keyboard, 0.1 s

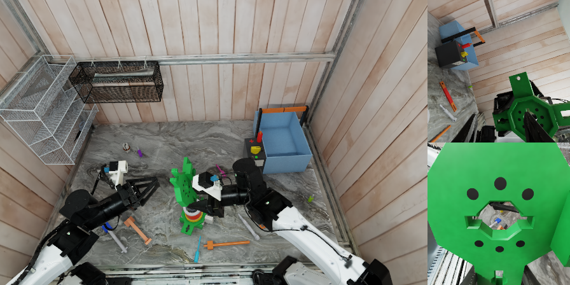R -81 617 296, -97 25 4, 3 -3 100, 40. L -190 592 334, 84 -3 54, 14 -95 -28, 51. Camera 903, -2 78 63, 100 3 0

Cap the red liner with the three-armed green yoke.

R> a2 f7 k4 e4 l2 x40 L> a1 f12 w4 i2 e1 j5
